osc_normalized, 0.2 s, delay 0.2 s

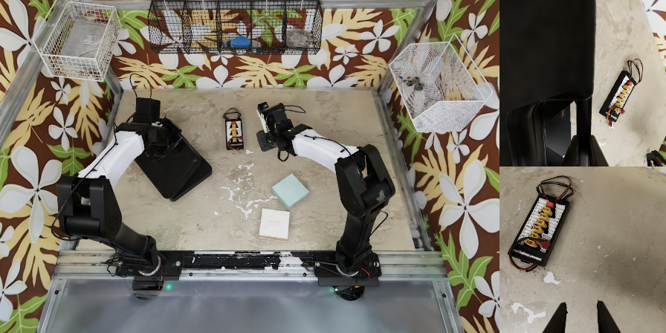R 415 -63 109, 58 25 -77, 41 -91 1, 30. L 386 237 142, 51 -25 -82, 56 -63 54, 13. Camera -170 -22 928, 49 2 -87, 1 -100 -2

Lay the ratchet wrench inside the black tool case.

[0.000, 0.000, 0.000, 0.000, 0.000, 0.000, 0.34, 0.034, -0.040, -0.122, 0.148, 0.125, 0.000, 1.00]
